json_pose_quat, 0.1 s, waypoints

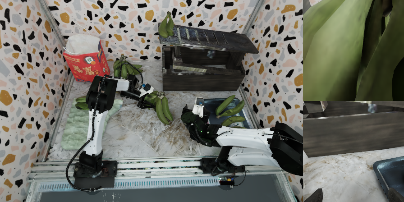R 260 -191 132, 93 -19 -30, -20 -98 0, 83. L 350 11 51, -30 -92 -27, -95 27 12, 61. Camera -179 46 851, 56 -2 -83, -3 -100 0
{"right": {"position": [0.260, -0.191, 0.132], "rotation": [0.057, 0.804, -0.080, 0.587], "gripper": 0.083}, "left": {"position": [0.350, 0.011, 0.051], "rotation": [0.510, 0.507, -0.614, 0.326], "gripper": 0.061}}

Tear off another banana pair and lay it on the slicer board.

{"right": {"position": [0.254, -0.117, 0.135], "rotation": [-0.015, 0.777, 0.056, 0.627], "gripper": 0.089}, "left": {"rotation": [0.512, 0.508, -0.612, 0.324], "gripper": 0.054}}
